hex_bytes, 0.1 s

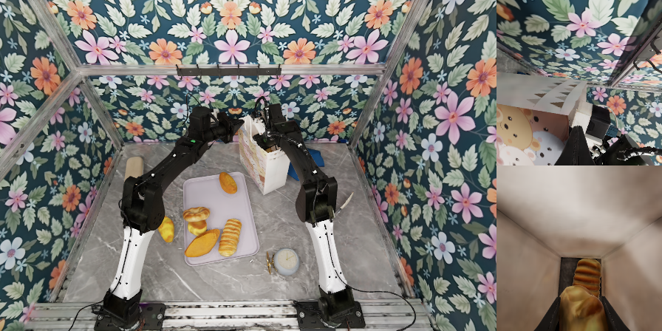R 47 720 712, -33 78 54, 85 0 53, 37. L -29 620 724, 77 16 62, 13 -99 9, 0. Camera 893, 0 77 63, 100 0 0

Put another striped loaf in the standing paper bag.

800800800800800800A3B800800800800800800FFF
